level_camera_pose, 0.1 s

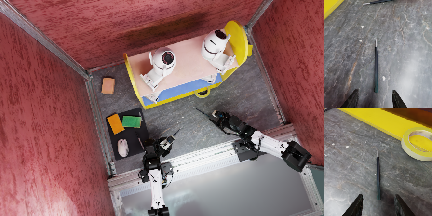R 310 1263 137, -67 59 45, 55 -1 83, 41. L 33 1261 -14, 53 69 49, 68 -1 -73, 41. Camera 1328, 0 99 15, 100 0 0
R577816284433559545555499583041 L508815246553569549568499427041

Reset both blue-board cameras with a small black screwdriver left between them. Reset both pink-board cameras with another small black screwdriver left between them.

R573814287427551545552498585026 L509816252552565555569506428026
